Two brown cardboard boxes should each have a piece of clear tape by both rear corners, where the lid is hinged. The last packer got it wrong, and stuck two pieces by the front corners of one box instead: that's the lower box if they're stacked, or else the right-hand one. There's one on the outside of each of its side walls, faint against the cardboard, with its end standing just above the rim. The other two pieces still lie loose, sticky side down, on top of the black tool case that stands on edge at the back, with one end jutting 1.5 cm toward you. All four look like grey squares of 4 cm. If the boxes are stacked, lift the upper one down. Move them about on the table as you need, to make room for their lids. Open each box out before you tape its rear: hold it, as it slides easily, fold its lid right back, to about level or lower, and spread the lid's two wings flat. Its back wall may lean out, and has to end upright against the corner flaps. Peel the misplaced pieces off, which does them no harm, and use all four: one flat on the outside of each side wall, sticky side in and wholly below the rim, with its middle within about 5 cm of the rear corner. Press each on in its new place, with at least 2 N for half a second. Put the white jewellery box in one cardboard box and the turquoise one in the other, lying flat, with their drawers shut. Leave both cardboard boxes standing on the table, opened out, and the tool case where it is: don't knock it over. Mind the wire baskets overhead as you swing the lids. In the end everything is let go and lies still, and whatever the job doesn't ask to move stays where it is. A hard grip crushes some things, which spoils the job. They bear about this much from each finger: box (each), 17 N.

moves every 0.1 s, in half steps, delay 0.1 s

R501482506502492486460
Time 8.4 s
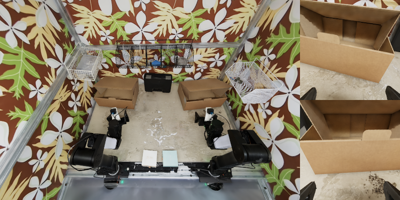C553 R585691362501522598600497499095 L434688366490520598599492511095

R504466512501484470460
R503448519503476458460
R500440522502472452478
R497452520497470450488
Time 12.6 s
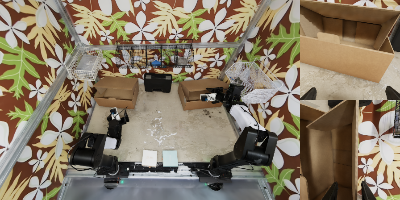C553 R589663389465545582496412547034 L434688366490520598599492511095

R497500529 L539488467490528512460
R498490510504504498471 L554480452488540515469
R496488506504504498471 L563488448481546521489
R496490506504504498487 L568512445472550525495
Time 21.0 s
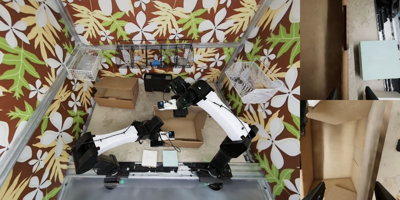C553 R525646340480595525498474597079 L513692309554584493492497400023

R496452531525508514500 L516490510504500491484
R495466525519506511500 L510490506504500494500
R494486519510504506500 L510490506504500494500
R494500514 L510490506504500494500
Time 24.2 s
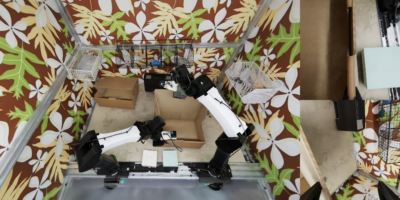C553 R534629369504568573519428567079 L515691310557582495493499400009

R492502506
R492502506
R494502505
R495502503
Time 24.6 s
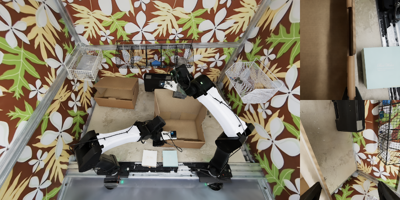C553 R533629370503568573518428567079 L515691310557582495493499400009

R496502502
hold
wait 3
R507506528505510511500
R513512556513520520500
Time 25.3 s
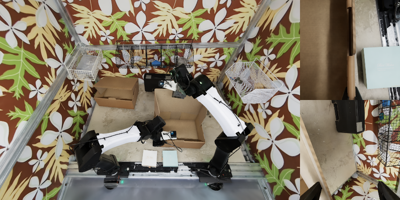C553 R533629371502568573519428567079 L515691310557582495493499400009

R513516561513520520500
R514524567513524525500
R510528571513524529500
R507530566512522528500
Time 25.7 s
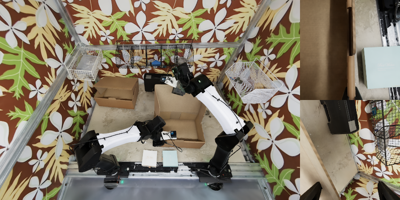C553 R536631381504564577533427559079 L515691311557582495493499400009

R506542569508522529500
R504552565507522530500
R504558565506522533500
R507570562502524535500
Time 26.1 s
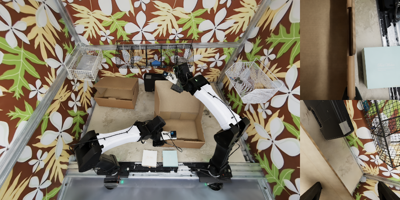C553 R539639391505562578549430552079 L515691311557582495493499400009

R507574557500526536500
R505566545499524534500
R505574531495526534500
R506582520491528536500
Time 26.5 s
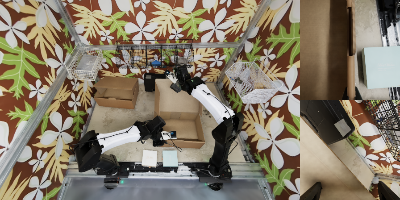C553 R540648398505563577563438547079 L515691311557582495493499400009

R505570511491524531500
R508580507488526533500
R509586504486528534500
R508576503488524529500
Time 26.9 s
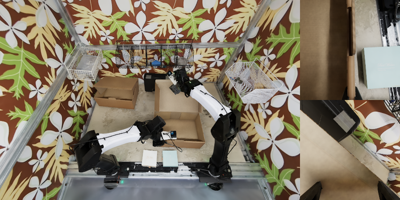C553 R542660401504568574578452540079 L515691311557582495493499400009

R506586495484528531461
R503590487482532531461
R499596476480536535479
R497600468475540535500
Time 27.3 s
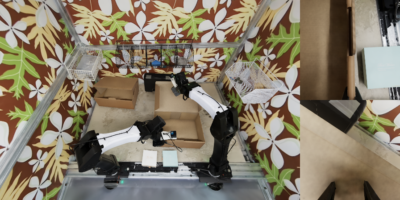C553 R543671400504574567589466532041 L515691311557582495493499400009

R494600458473542536500
R491598455473544536500
R484598447470544533460
R479600446466544531460
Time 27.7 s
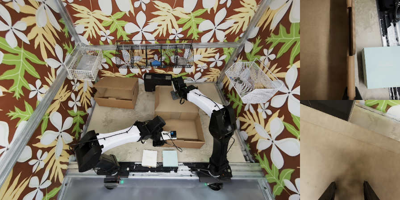C553 R542682396504580559597483518029 L515691311557582495493499400009

R468596438464540527483
R460594426462538522500
R468566411465528515500
R481540402469518509500
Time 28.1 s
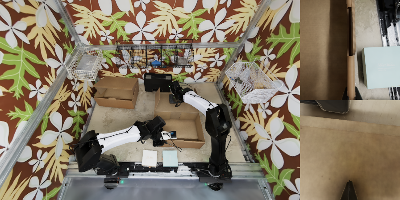C553 R538694390502588548600497501000 L515691311557582495493499400009

R494518395472512503500
R500496394479508502500
R501484387479504499500
R501488378477500498500
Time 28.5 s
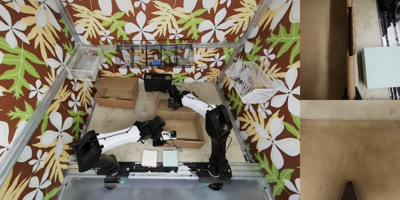C553 R535696379501591542600502494000 L515691310557582495493499400009

R503500400476500497500
R506512420477500494500
R510486445478500493500
R513456460482498491500
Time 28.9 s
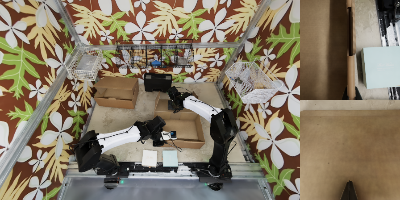C553 R534693374500591541600503494000 L515691310557582495492499400009

R512426471485498492500
R512406487492498493500
R512438485492500493500
R517482476488500490500
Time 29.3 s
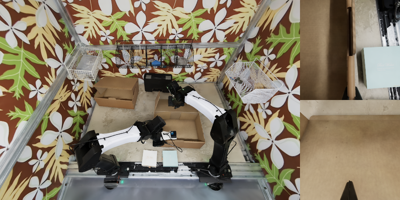C553 R533677375498591541600505494000 L515691310557582495493499400009

R519520468483498489500
R517522471486498489500
R513518478489498492500
R511514481492498493500
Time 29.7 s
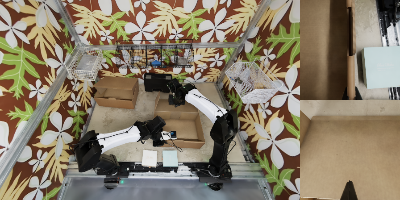C553 R534677373500593537600503494000 L515691310557582495493499400009

R510514484493500495500
R507510487495500496500
R505506493
R504502498
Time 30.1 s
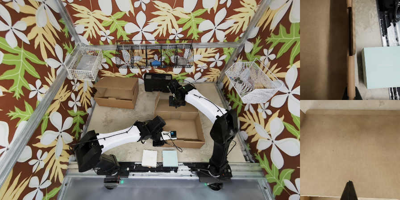C553 R535679371502594534600500494000 L515691310557582495493499400009

hold
R501496502
R501496502
R501496502
R502494504
R500494504
R499494503
R499494503
R499494503
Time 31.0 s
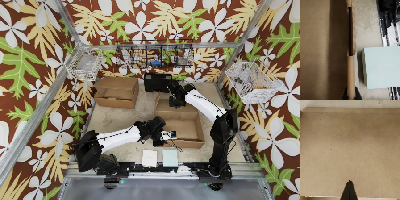C553 R536680371503594534600499494000 L515691311557582496493500400009

R475498522499500512500
R450504539498500519500
R430508552496500527500
R416518547491500531500
R410520539490500534500
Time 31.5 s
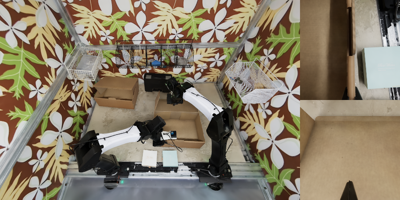C553 R528679378494594535600508495000 L515691311557582496493500400009

R411514532490500534500
R406506523492500533500
R395502515494500532500
R391500506493498530500
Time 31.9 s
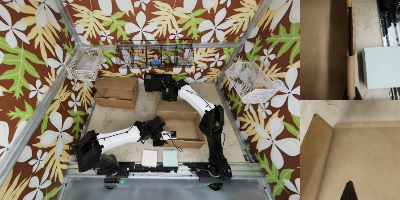C553 R519680384483593534598520494000 L515691311557582496493500400009

R388504501492498529500
R390510500491500527500
R399516495490500525500
R402530487489500523500
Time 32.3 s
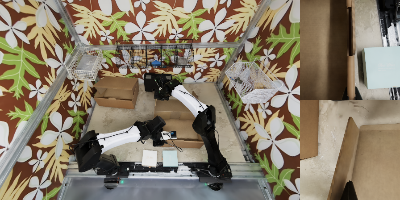C553 R502679386471589535594533495000 L515691311557582496493500400009

R402538480489498523500
R408536482491498522500
R419548478494498519500
R432562472494500514500
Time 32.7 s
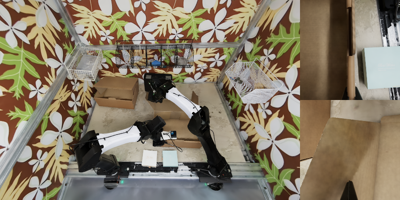C553 R492682384465588533592539494000 L515691311557582496493500400009

R443574464494500510500
R447562462498500510500
R455524478504500512500
R469504484501500511500
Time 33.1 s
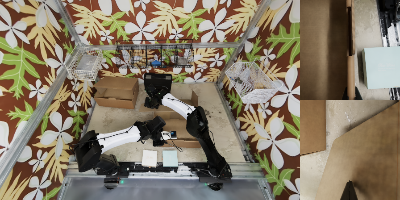C553 R485694380463587532591541493000 L515691311557582496493500400009

R491482496496498506500
R514460506496498502500
R529438517496498500500
R524446517
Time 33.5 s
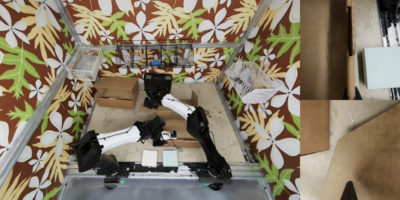C553 R485689380462587533590542493000 L515691311557582496493500400009

R544460516495498496500
R560484508491496487500
R562486502492494484500
R572488499496496484500
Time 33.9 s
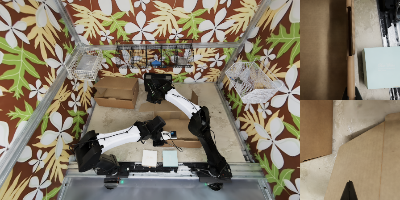C553 R493681384464587534591540493000 L515691311557582496493500400009

R583506491498496479500
R595508483499498476500
R566484489505498484500
R563470497512498487500
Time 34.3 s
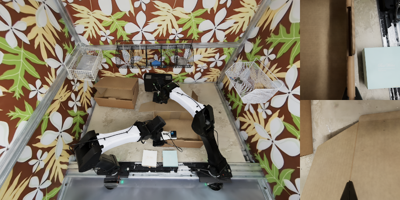C553 R505685383474592530595529492000 L515691311557582496493500400009

R571472498513496486500
R587482494511498481500
R564482503510498488500
R566480507512500487500
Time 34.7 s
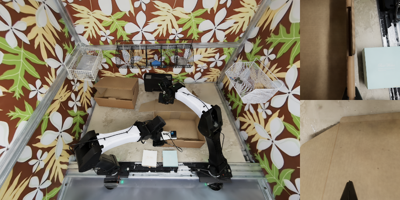C553 R516684381482593533597521493000 L515691311557582496493500400009

R569484503512498485500
R583486496511498481500
R564480501511498486500
R565480505511498486500
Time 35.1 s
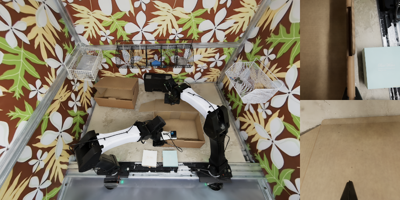C553 R529684380492593535599512493000 L515691311557582496493500400009

R571484502512498485500
R586490497511498481500
R567486499511500486500
R566480507511498486500
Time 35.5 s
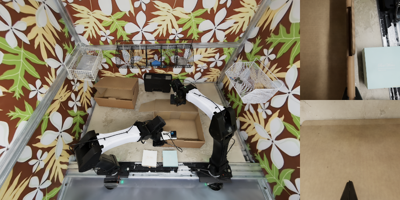C553 R540684379499593537600504493000 L515691311557582496493500400009

R570482505512498485500
R582486498509498482500
R565486500509498487500
R565480505510498488500
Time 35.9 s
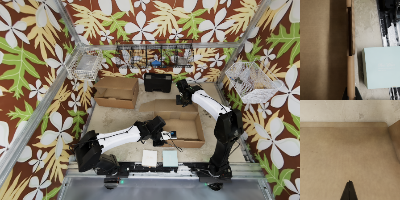C553 R553684379508591540600495492000 L515691311557582496493500400009

R570482505508496489500
R583482500504498487500
R564482503506498490500
R564482503504498491500
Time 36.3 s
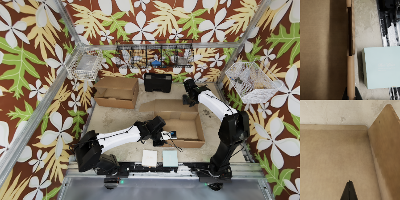C553 R565682379513590542599489491000 L515691311557582496493500400009

R567486499504496491500
R579486500503496492500
R563486499504496494500
R559494497504496494500
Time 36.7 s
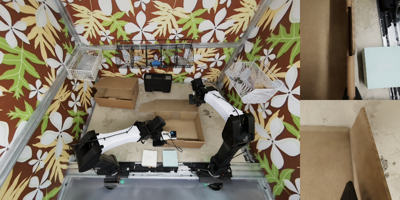C553 R575682379517589542598485491000 L515691311557582496493500400009

R558504491502494495500
R571510484502494495500
R572524479503496496500
R561536474505494497500
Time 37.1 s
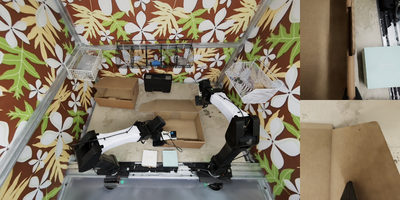C553 R589685375522589540598480491000 L515691311557582495493500400009

R527526486506492499500
R514530488507492501500 L500500500499500498515
R511534490509494504500 L500500500499500498515
R506526490509494504500 L502500499500500500510
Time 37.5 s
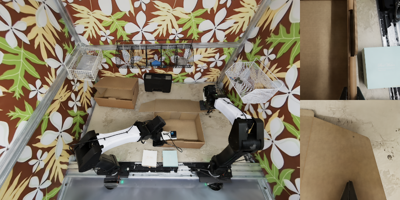C553 R594691371523589539597478492000 L515691311557582496492500400018

R502510499507496505500
R470462529505496506500 L475460499
R446430548505496509500 L453418501
R441412530502498513524 L445402503497492504500
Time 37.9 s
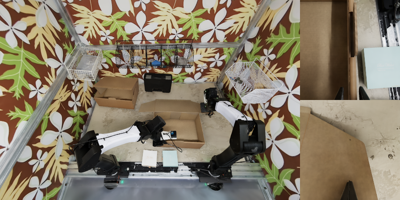C553 R594691371523588542597478493000 L515689311558582495492500400024

R444426492495500516524 L444410504496482505500
R468468433482502518516 L448462495488476513500
R482484404480504522500 L452502493483470520500
R487480395485502523500 L460516500484466522500
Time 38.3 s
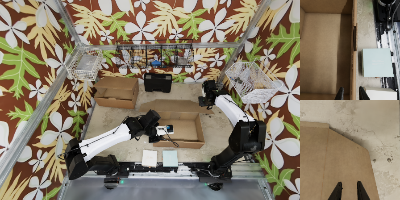C553 R588679370518589542598483494023 L509674311559580500500499400024

R487488417488502520500 L469510505489470517500
R490494420488502520500 L472504507492470515500
R489500418485502519500 L473498509493466513500
R490498402484502522500 L474496511493464513500
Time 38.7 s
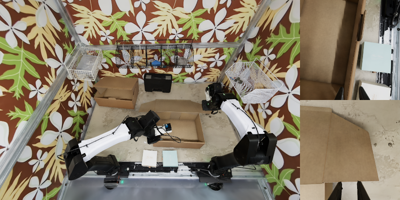C553 R588676359513591539599488494023 L506676312554584502512494401024

R490494422487502518500 L479494508494470510500
R487494421487500518500 L479494508495470512500
R481502415483500515500 L477496507495468512500
R482506399481500516500 L476496506493464513500
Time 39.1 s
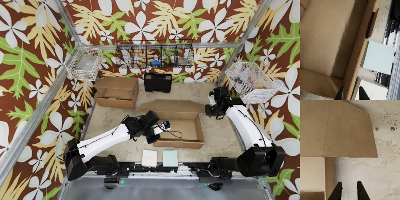C553 R588674346508594534600494493023 L504676313550586507528491404024

R483502419485500514500 L478498505495470512500
R481502420484500513500 L477496507495470512500
R480508416480500510500 L475496508495468512500
R476512400476500510500 L473496509496464513500
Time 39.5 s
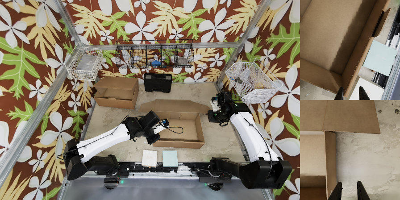C553 R587673335506596529600496493023 L502676314546588509540489409024

R478508417479500508500 L476496506497470511500
R475506416479500508500 L476498506496470513500
R475510412478500509500 L475498508496468513500
R476510400475502508500 L473498509494466514500
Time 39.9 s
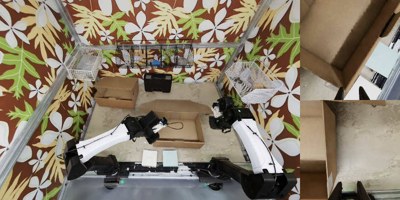C553 R585673323505597522600496494023 L500675314542590513552488416024

R479508414479502508500 L475502508496470513500
R482506442484502508500 L471506508493464517500
R487508466486502507500 L466508508490456521500
R488508481488502508500 L463506512489450522500
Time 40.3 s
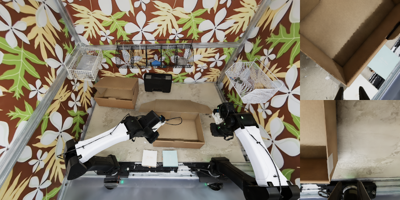C553 R584673314504598518600497494023 L498674315538591515563487423024

R488508486490502507500 L461506511488444524500
R487506488492502506500 L456508511486442525500
R487506488492502506500 L454508510486442525500
R489506492494500505500 L451508509487442527500
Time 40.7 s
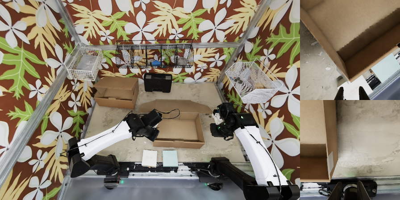C553 R584673313503599516600498493023 L495674316527595516582486444024

R492504493496500505500 L451508509487442527500
R495502496 L459508508491456522500
L458510506491458522500
L454508508492458524500
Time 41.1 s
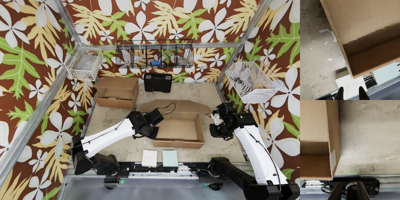C553 R583674313501599514600500493023 L493674316518597514592489463024

L458506510494460523500
L456506511494458523500
L454506510492458524500
L454504512492460524500
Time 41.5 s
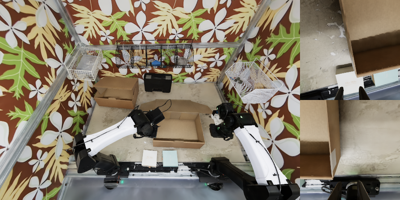C553 R582674313501599514600500493023 L491674317512598513597491477024

L460504509495470521500
L464506505498480519500
L468506503500488518500
L471506504501492515500
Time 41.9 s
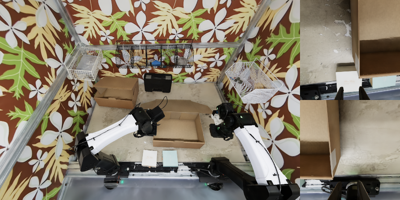C553 R582674313501599514600500493023 L489673318508599511599493489024

L473506505501494515500
L473506505501494515500
L478504505500494513500
L484504504501496511500
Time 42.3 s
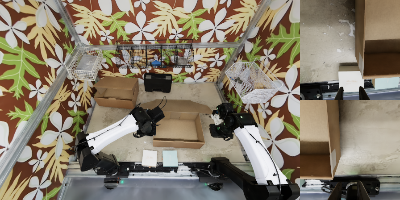C553 R582674313501599514600500493023 L487674318503599511600498492024

L490500503
L496500500
hold
hold
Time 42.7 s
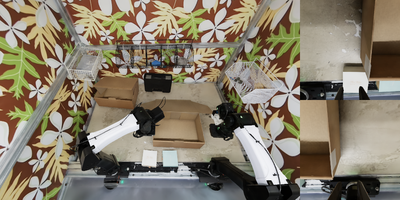C553 R582674313501599514600500493023 L485674318500599512600501493024

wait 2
R479514506 L524510499
R461524511 L542520499
R453528513501504502500 L551528499
R463522519504510500500 L551526499
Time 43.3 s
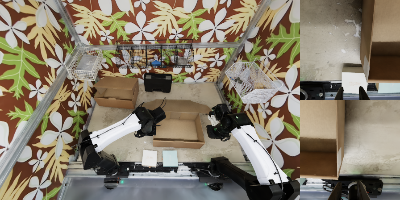C553 R577677312500599510600500498023 L488677318498599511600503493024

R480512519506514499500 L538514501
R493514517506512499500 L525514501502500495500
R500518513505510497500 L516518501502500495500
R503522510504508498500 L513524500
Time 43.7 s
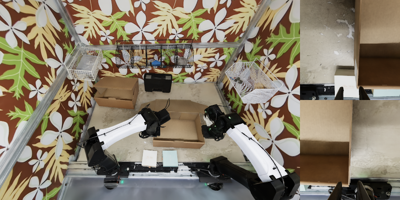C553 R573680313500599511600501494023 L493679319500599511600501494024

R503514510504506498500 L507524496
R503510510505504497500 L504528495
R503510510505504497500 L504528494
R505516509 L504532494
